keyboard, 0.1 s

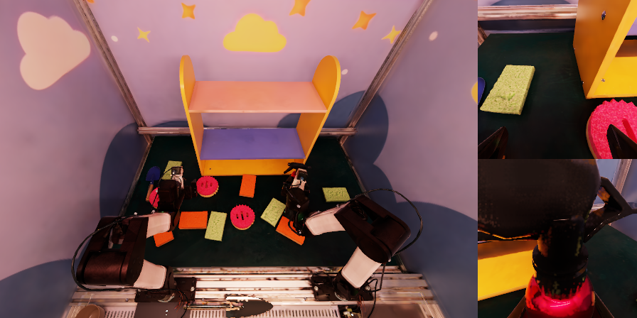R 257 683 445, 29 14 95, 96 0 -29, 48. L -243 716 446, 0 43 90, 100 2 -1, 98. Camera 799, 1 78 63, 100 -1 0

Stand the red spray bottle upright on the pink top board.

R> a1 r21 s1 q1 x44
